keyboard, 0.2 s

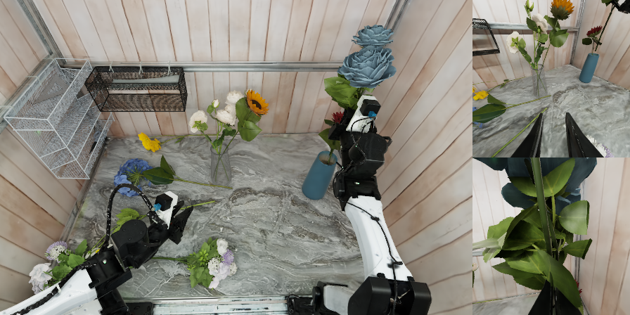R 309 447 541, 11 -23 97, 99 5 -11, 3. L -145 655 349, 54 18 82, 83 -1 -55, 30. Camera 901, 0 77 63, 100 0 0

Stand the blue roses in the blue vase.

R> d1 f28 w1 x3 L> a10 r1 w5 k5 q5 j1 x1
